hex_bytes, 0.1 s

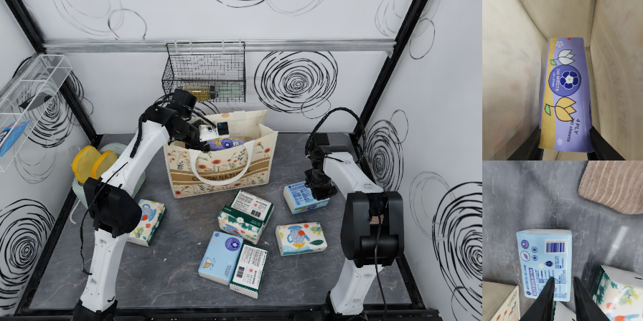R 261 773 507, 16 97 18, 29 13 -95, 23. L -100 669 625, 47 81 35, 12 33 -94, 48. Camera 879, 0 77 64, 100 -1 0

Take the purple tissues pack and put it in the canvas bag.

800800800800800800C287FF8148A58117B37EB8D7
